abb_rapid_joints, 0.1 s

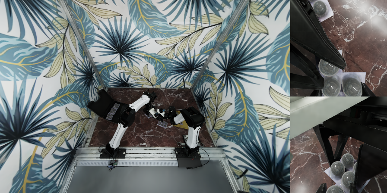R joints 19 116 36 59 -65 -19, 306 -40 78, 8 98 -16, 100 -9 -2, 29. L joints -38 134 121 -80 14 102, 322 -2 79, -21 -14 -97, -63 77 2, 50. Camera -103 63 900, 62 -2 -78, -1 -100 2
T_ROB_R: MoveAbsJ [18.7,116.5,36.4,59.3,-64.6,-19.1], vmax, fine, tool0;
T_ROB_R: g_MoveTo 29.1;
T_ROB_L: MoveAbsJ [-38.3,134.5,121.2,-80.0,13.9,102.0], vmax, fine, tool0;
T_ROB_L: g_MoveTo 49.5;

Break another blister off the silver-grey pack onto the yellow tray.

T_ROB_R: MoveAbsJ [18.7,116.4,36.3,59.0,-64.7,-18.9], vmax, fine, tool0;
T_ROB_R: g_MoveTo 22.7;
T_ROB_L: MoveAbsJ [-38.4,134.4,121.3,-80.1,13.9,101.8], vmax, fine, tool0;
T_ROB_L: g_MoveTo 46.5;
